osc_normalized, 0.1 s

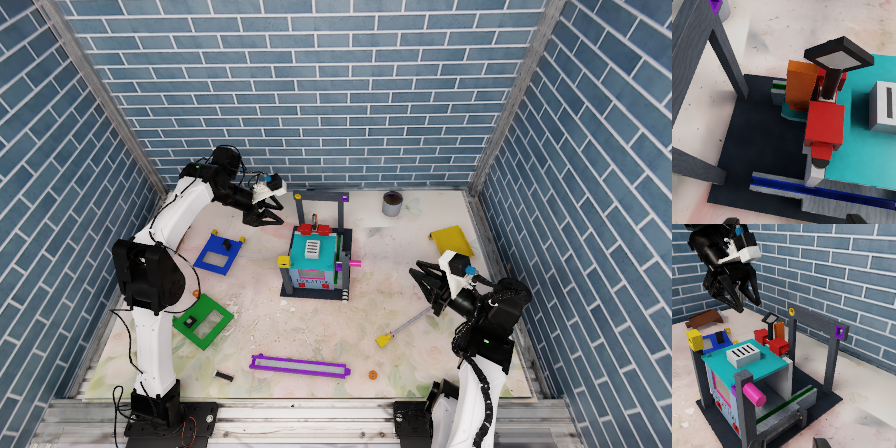R 244 -255 264, 69 72 -3, 72 -69 3, 24. L 460 83 201, 9 -75 -66, -99 -10 -3, 50. Camera -120 -86 875, 63 1 -78, 0 -100 -2

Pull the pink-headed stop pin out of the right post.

[-0.003, 0.002, 0.003, -0.005, -0.012, 0.003, 0.49, 0.002, -0.003, -0.013, -0.036, 0.002, -0.031, -0.06]
